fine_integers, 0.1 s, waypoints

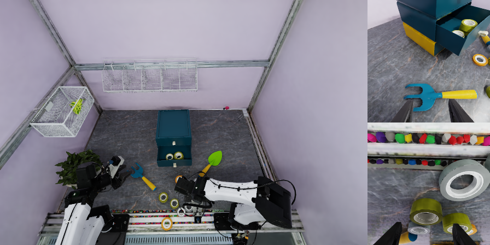R 118 -120 39, 24 0 -97, 1 100 0, 66. L 209 221 146, 64 -58 -50, -68 -74 0, 45. Camera -115 -65 899, 64 0 -77, -1 -100 -1
11762,-12023,3881,103,28985,60,6611,20900,22054,14633,22814,-8897,13139,4546

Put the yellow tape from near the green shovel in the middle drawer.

11854,-11927,2115,11,29169,-39,6576,20912,22050,14674,22840,-8845,13246,4638
